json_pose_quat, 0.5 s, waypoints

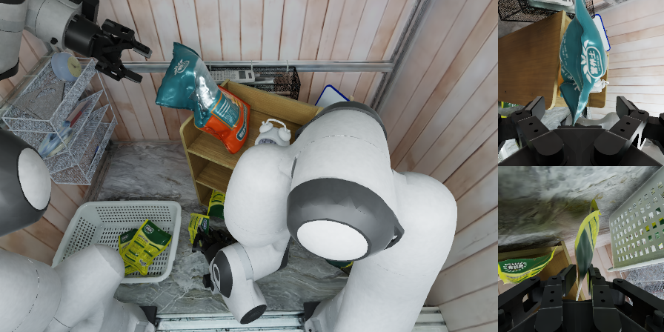R 265 85 89, 81 45 -36, -33 87 36, 16. L 474 193 542, -2 -84 -55, -18 -53 83, 85. Camera -120 -48 890, 63 -2 -78, -2 -100 0
{"right": {"position": [0.265, 0.085, 0.089], "rotation": [0.506, -0.045, 0.825, 0.248], "gripper": 0.016}, "left": {"position": [0.474, 0.193, 0.542], "rotation": [0.475, 0.875, -0.084, 0.036], "gripper": 0.085}}

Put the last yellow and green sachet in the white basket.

{"right": {"position": [0.265, 0.083, 0.109], "rotation": [0.507, -0.044, 0.826, 0.242], "gripper": 0.000}}
